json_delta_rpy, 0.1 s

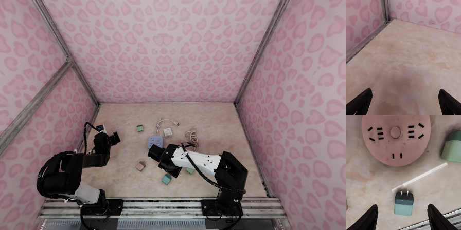R 171 -44 81, 14 -1 -99, -50 -86 -7, 66. L 389 359 78, 86 26 -44, 33 -94 8, 93. Camera -114 -64 891, 64 1 -77, 0 -100 -1

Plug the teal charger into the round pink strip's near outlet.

{"right": {"position": {"x": -3.4, "y": 3.8, "z": -0.2}, "rotation": {"roll": 0.4, "pitch": 0.7, "yaw": -0.4}, "grip": 0.70}}
